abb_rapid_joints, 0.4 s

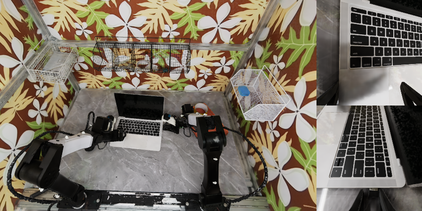R joints 8 128 78 -22 -55 -68, 415 -106 13, 6 82 -57, 100 -8 -1, 23. L joints -15 92 42 -6 10 -20, 339 180 32, 46 -31 -83, -7 -95 32, 94. Camera -88 -75 888, 61 1 -79, 3 -100 0
T_ROB_R: MoveAbsJ [7.6,128.3,77.9,-21.6,-54.6,-68.4], vmax, fine, tool0;
T_ROB_R: g_MoveTo 23.0;
T_ROB_L: MoveAbsJ [-15.4,92.3,41.6,-6.2,9.6,-19.8], vmax, fine, tool0;
T_ROB_L: g_MoveTo 94.2;

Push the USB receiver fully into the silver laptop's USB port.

T_ROB_R: MoveAbsJ [9.0,125.8,81.4,-30.6,-43.3,-70.4], vmax, fine, tool0;
T_ROB_R: g_MoveTo 22.0;
T_ROB_L: MoveAbsJ [-15.9,92.3,41.5,-5.8,9.9,-19.8], vmax, fine, tool0;
T_ROB_L: g_MoveTo 93.9;
